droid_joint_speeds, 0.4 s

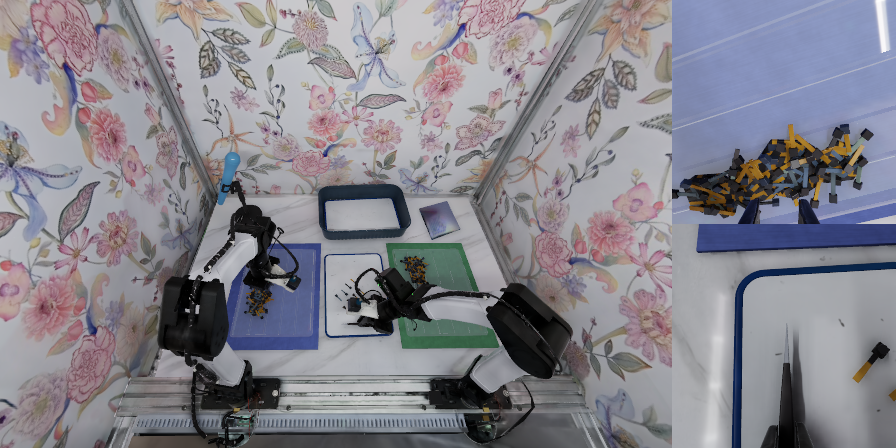R joints 43 90 39 -11 -28 -39, 184 -24 30, -2 62 -78, 100 -1 -3, 8. L joints -9 94 68 -65 0 101, 278 266 91, 0 0 -100, -94 33 0, 21. Camera -138 65 873, 64 -1 -76, 0 -100 1

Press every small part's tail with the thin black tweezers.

[0.00, 0.00, 0.00, 0.00, -0.01, 0.00, 1.00, 0.00, 0.00, 0.00, 0.00, 0.00, 0.00, 0.78]
